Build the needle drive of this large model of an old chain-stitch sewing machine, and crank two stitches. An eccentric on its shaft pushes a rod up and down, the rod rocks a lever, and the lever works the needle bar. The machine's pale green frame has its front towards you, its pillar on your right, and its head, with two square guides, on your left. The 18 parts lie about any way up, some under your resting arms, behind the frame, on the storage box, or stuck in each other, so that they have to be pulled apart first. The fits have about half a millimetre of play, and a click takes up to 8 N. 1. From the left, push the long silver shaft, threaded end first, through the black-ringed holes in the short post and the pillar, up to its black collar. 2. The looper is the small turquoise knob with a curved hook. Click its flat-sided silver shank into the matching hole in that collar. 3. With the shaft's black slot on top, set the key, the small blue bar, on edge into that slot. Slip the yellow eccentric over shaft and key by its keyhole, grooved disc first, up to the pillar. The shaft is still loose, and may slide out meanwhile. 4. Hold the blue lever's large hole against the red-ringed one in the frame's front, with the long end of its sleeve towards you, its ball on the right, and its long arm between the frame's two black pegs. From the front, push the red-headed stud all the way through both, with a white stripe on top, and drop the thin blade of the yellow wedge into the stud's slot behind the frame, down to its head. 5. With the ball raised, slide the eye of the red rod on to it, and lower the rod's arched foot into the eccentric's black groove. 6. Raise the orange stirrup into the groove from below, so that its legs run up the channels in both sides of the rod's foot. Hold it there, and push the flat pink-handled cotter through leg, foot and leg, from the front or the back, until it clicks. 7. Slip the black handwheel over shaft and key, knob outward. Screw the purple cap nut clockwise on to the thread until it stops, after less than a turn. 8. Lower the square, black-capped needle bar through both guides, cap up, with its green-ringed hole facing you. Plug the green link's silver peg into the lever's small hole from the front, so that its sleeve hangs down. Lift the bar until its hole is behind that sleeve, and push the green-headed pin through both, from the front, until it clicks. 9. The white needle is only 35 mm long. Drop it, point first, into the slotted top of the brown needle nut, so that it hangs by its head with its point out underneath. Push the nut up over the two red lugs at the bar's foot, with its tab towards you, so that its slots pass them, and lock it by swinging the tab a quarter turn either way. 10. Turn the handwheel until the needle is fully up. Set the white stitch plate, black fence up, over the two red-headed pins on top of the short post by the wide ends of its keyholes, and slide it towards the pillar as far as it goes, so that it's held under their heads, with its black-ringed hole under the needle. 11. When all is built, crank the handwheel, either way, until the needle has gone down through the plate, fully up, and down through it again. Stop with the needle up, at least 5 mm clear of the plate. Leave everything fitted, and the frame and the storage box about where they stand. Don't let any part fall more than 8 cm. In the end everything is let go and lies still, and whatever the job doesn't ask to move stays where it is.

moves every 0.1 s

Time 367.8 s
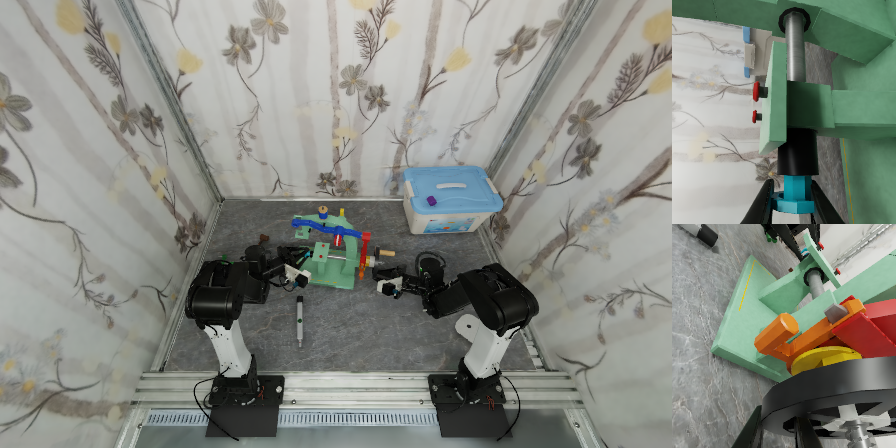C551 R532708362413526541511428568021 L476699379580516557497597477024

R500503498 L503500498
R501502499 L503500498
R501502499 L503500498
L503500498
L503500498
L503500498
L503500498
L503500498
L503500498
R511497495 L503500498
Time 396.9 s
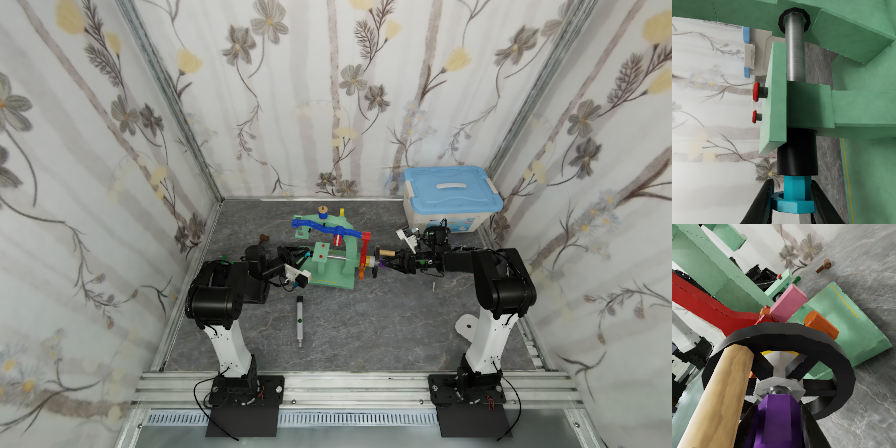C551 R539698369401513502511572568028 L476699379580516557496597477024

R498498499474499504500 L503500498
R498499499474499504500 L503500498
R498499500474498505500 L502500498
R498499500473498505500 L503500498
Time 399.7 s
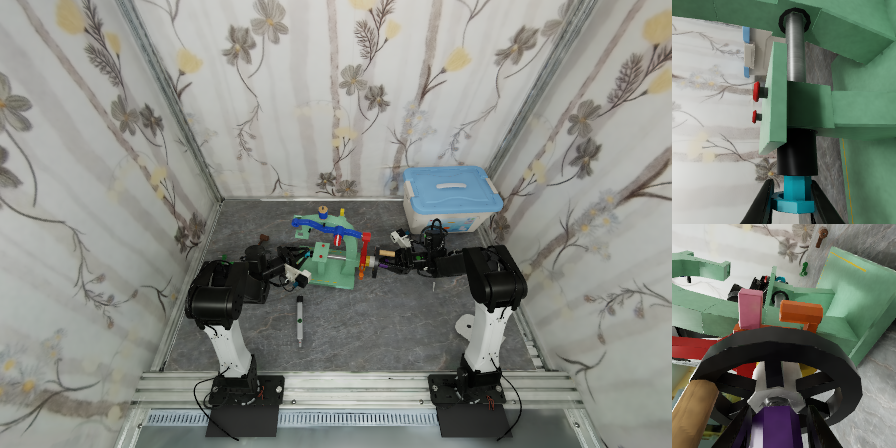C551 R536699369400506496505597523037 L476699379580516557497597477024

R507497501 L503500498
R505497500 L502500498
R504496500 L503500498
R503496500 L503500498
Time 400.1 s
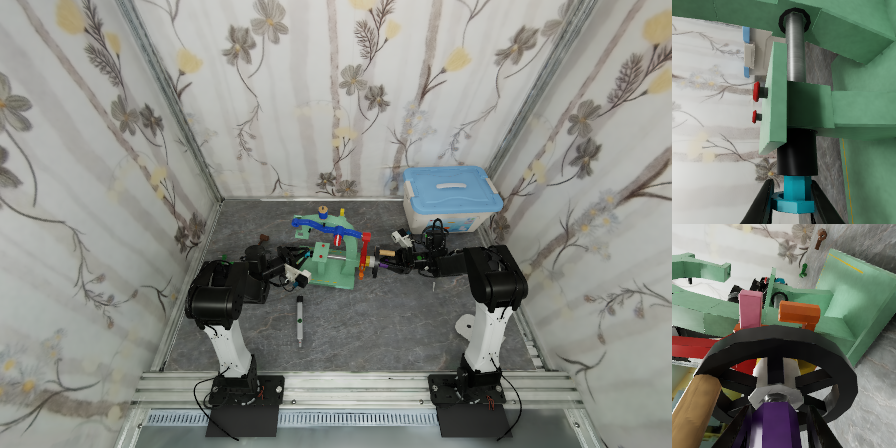C551 R537699369400506497505597523037 L476699379580516557497597477024

R501497499 L502500498
R501497499 L502500498
R500497500 L503500498
R500498500 L503500498
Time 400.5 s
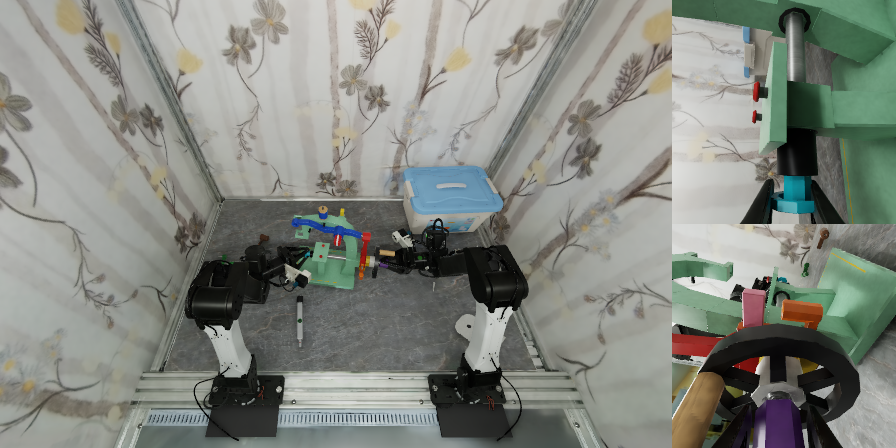C551 R537699369400505496504597523037 L476699379580516557497597477024

L503500498
L503500498
L502500498
L503500498
L503500498
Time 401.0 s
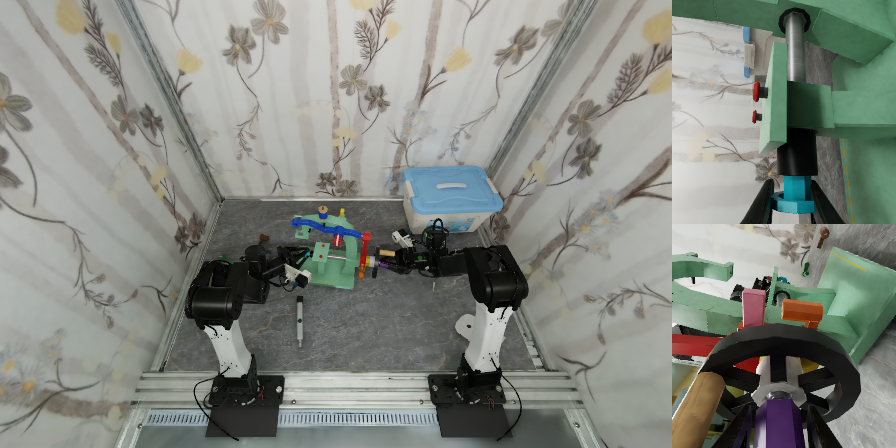C551 R537699369400505496504597523037 L476699379580516557497597477024

L503500498
L503500498
L503500498
R506499500 L503500498
R511499500500501500500 L502500498
R514500499 L502500498
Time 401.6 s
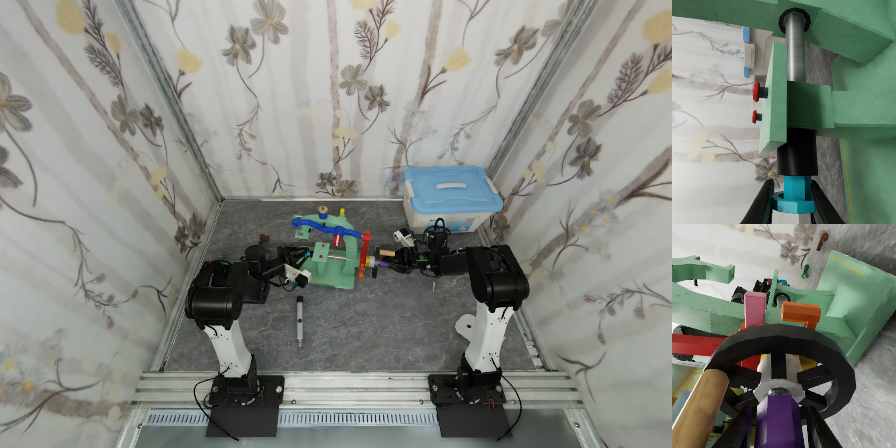C551 R540699370400504498504597523037 L476699379580516557497597477024

R510500497 L503500498
R507500494499499500500 L503500498
R506501493 L502500498
R508502492497499500500 L503500498
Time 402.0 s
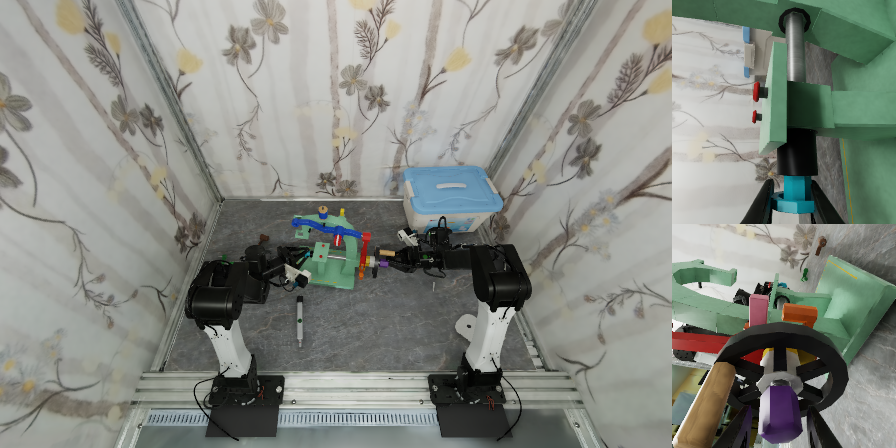C551 R542698370400504499504597523037 L476699379580516557497597477024

R510502493497500500500 L503500498
R509503493496502500500 L503500498
R507505492496499500500 L502500498
R504506492496498500500 L503500498
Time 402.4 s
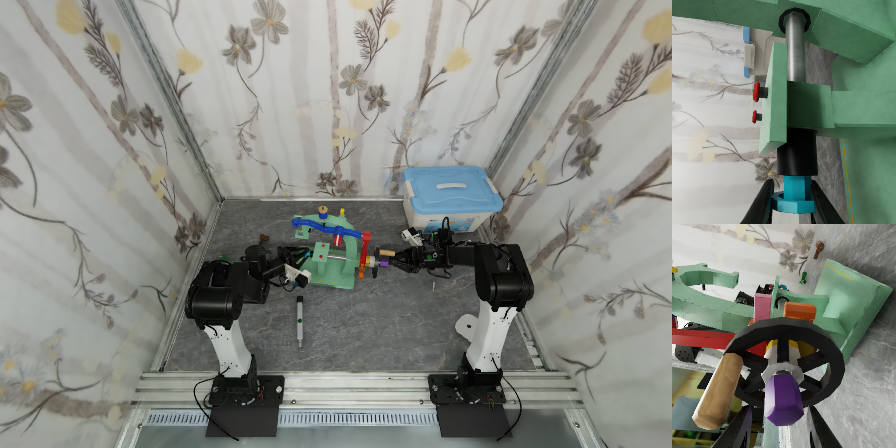C551 R545697370400505501505597524037 L476699379580516557497597477024

R501505493497497500500 L503500498
R501508493496497500500 L503500498
R501512491494497500500 L503500498
R501511492493497500500 L503500498
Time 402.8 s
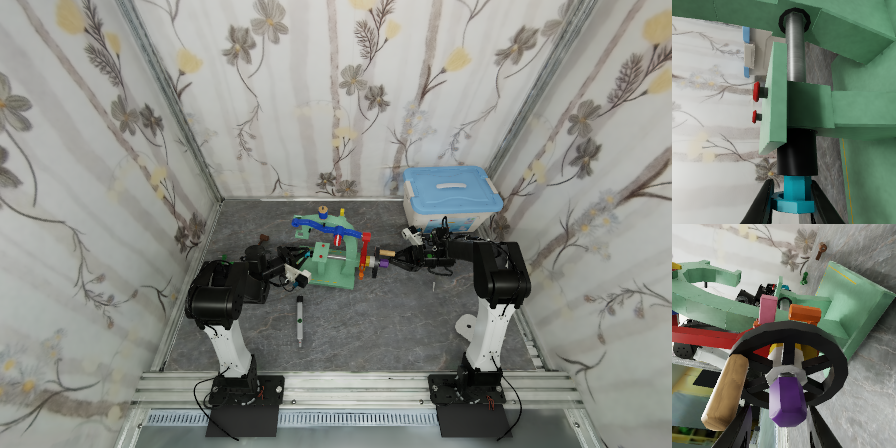C551 R545697370400505500505596526037 L476699379580516557497597477024

R501509492494498500500 L502500498
R501504493495498500500 L502500498
R501500495 L503500498
L503500498
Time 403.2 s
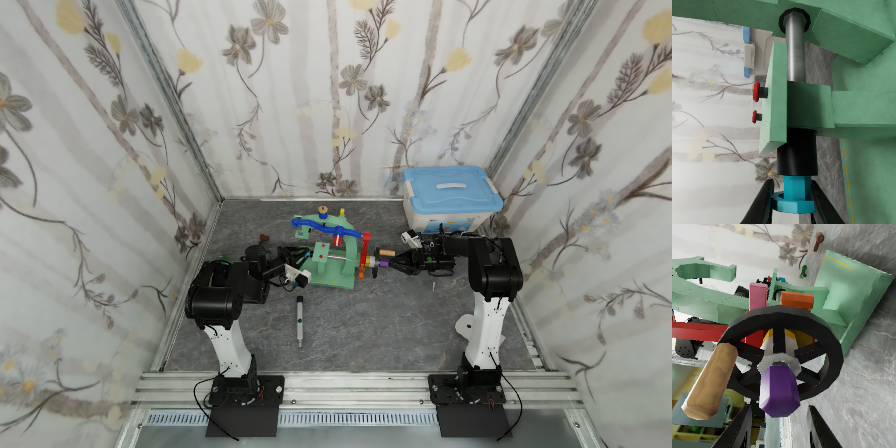C551 R545699368400505498504597522037 L476699379580516557497597477024

L503500498
L502500498
L502500498
L503500498
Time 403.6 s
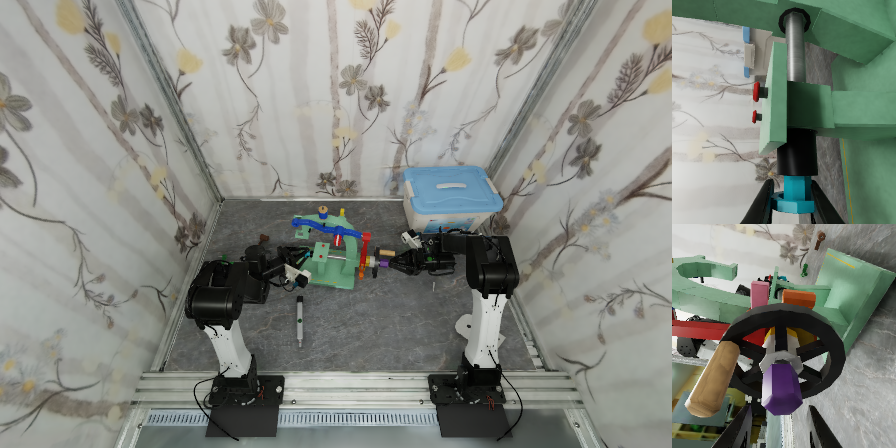C551 R545699368400505498504598521037 L476699379580516557497597477024

L503500498
L502500498
L503500498
L503500498
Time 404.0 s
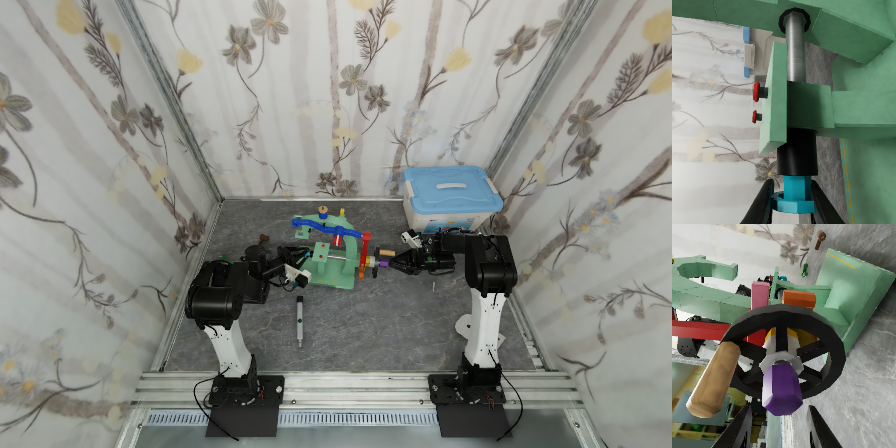C551 R545699368400504498504598521037 L476699379580516557497597477024

L502500498
L502500498
L503500498
R499506502508500500500 L503500498
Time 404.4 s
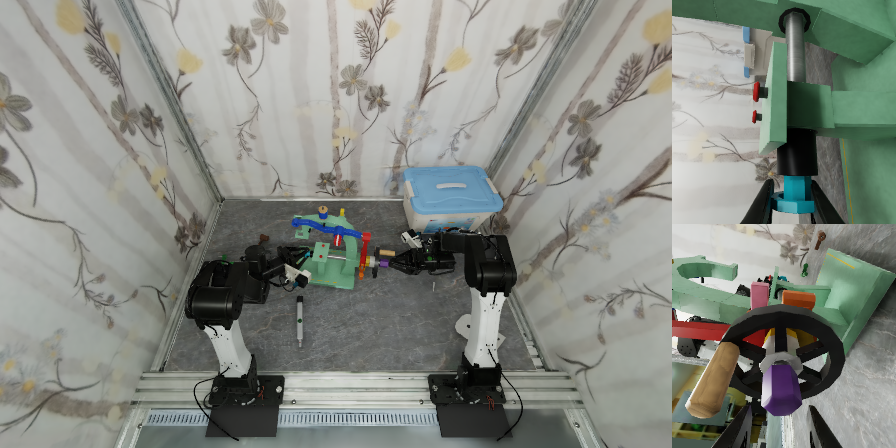C551 R545699368400504498504598522037 L476699379580516557497597477024

R499510503515500499500 L502500498
R500513504522500499500 L503500498
R500515503525500499500 L503500498
R500513503527500499500 L503500498
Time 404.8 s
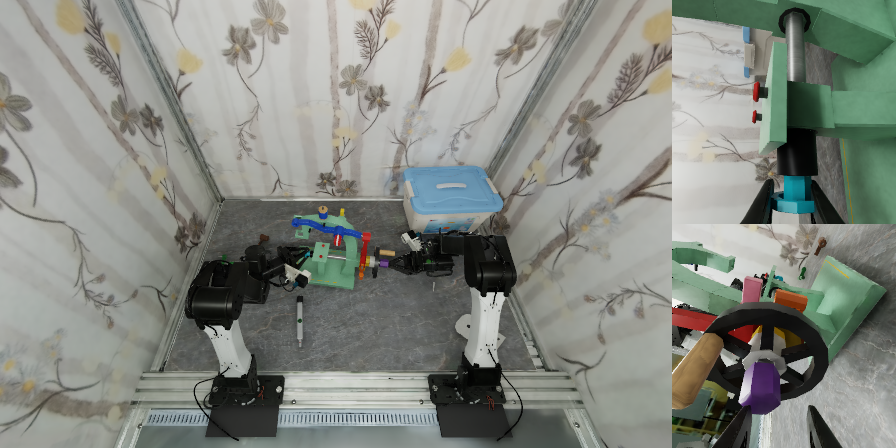C551 R545703369400505498504593537037 L476699379580516557497597477024

R500510505529499499500 L503500498
R500507506531499498500 L503500498
R500505506532499498500 L503500498
R500506504531500498500 L503500498
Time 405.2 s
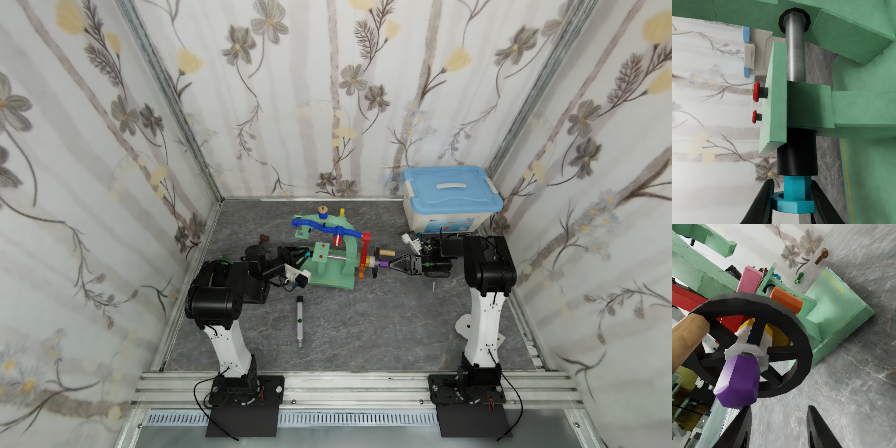C551 R545707370400505499504581558037 L476699379580516557497597477024

R500505503531500498500 L503500498
R500502505532500498500 L502500498
R500497508534500498500 L502500498
R500494509535500498500 L503500498
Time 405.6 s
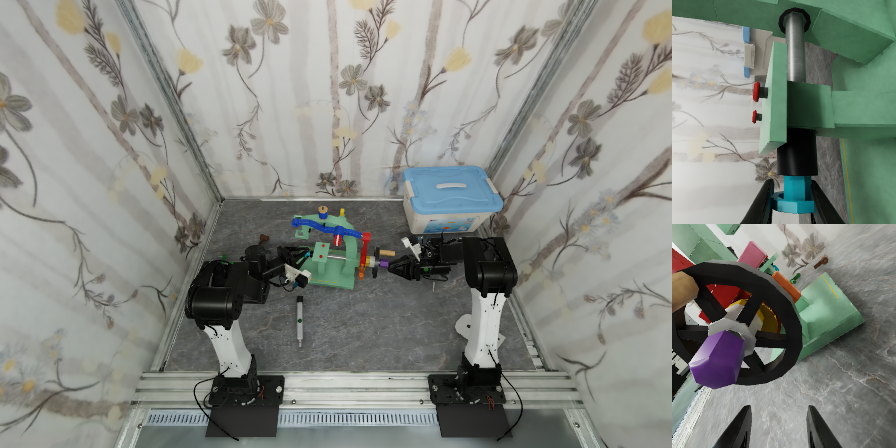C551 R545711370400507500504566575037 L476699379580516557497597477024

R500493508535500498500 L503500498
R500493507535500498500 L503500498
R500493507535500498500 L502500498
R500492507535500499500 L502500498
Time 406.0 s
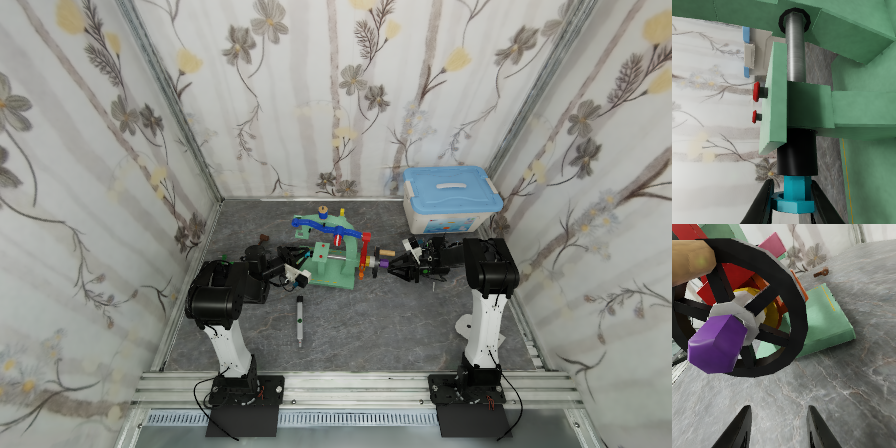C551 R545712371400507502505544590037 L476699379580516557497597477024

R500491507535500499500 L503500498
R501489506539500498500 L503500498
R501487506543501498500 L502500498
R500486506543501498500 L503500498
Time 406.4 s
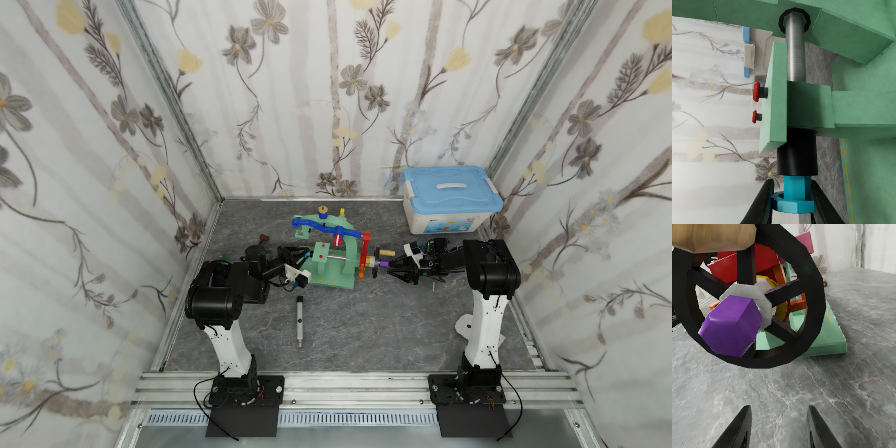C551 R545713371400507504505517598037 L476699379580516557497597477024

R500486506540501498500 L503500498
R500484508538501498500 L503500498
R500483507537501498500 L502500498
R500482505536501498500 L502500498
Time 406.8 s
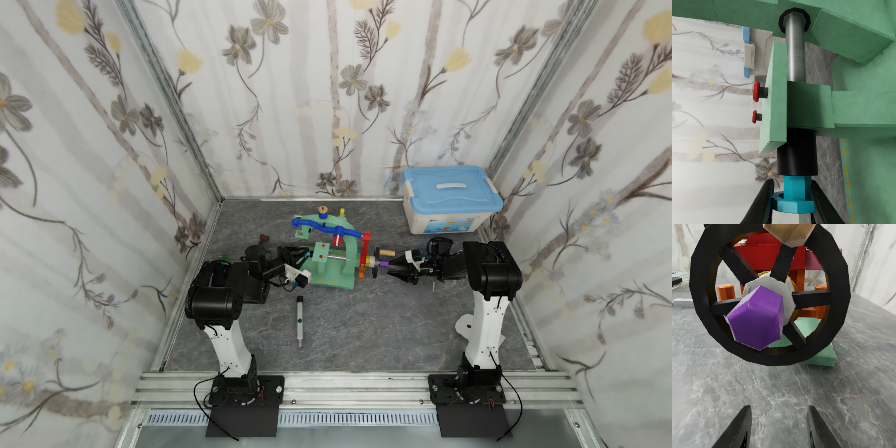C551 R545713371400507506505488599037 L476699379580516557497597477024

R500482505536501498500 L503500498
R500481504535501498500 L503500498
R500480503535502498500 L503500498
R500479502535502498500 L502500498
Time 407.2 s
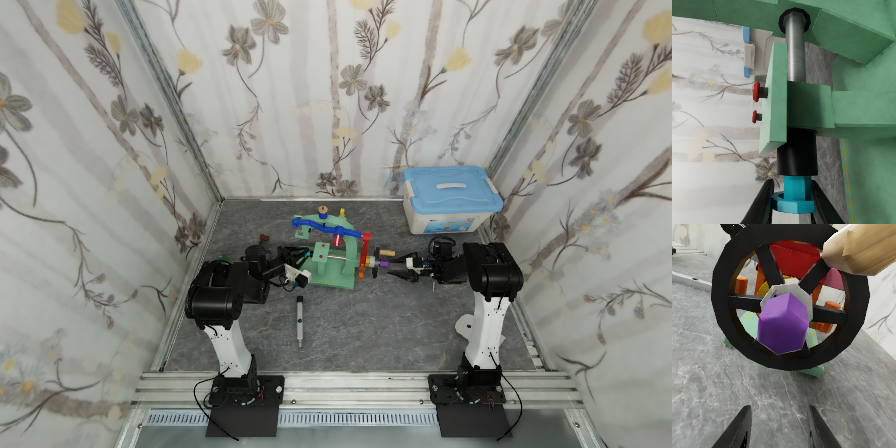C551 R546712371400506508505463593037 L476699379580516557497597477024

R500479502535502499500 L503500498
R500477502536502499500 L503500498
R500476501536502499500 L502500498
R500477499535502498500 L503500498
